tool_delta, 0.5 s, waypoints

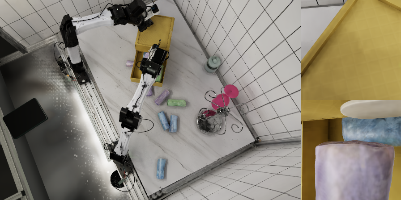R -19 1203 484, -23 85 47, 93 34 -15, 29. L 4 1155 707, 64 73 26, 38 0 -93, 0. Camera 1391, 0 97 23, 100 0 0

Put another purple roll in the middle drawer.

R453491572506478507485 L491501504500496500500
